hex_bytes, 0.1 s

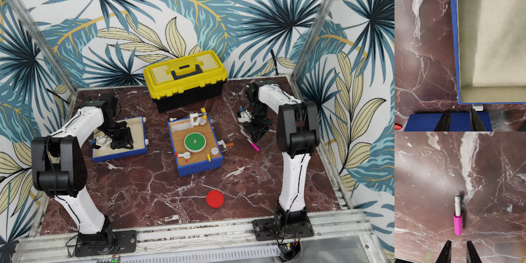R 235 831 505, 6 96 -26, 84 9 54, 19. L -279 798 464, 26 96 5, -21 0 98, 24. Camera 882, -1 84 55, 100 1 0

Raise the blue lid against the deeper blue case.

800800800800800800CFA800800800800800800BEB
